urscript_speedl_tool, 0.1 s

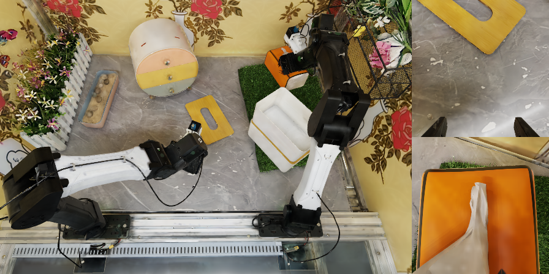R 320 684 651, -19 87 46, 94 2 35, 78. L -37 749 321, 25 83 50, 90 -1 -43, 64. Camera 846, 2 89 46, 100 -2 0

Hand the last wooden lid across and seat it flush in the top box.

speedl(in_tool([0.041, -0.014, -0.126, 0.03, 0.11, -0.05]), a=5) # right
rq_move(97) # right
speedl(in_tool([0.025, -0.001, 0.017, 0.05, 0.02, -0.12]), a=5) # left
rq_move(82) # left
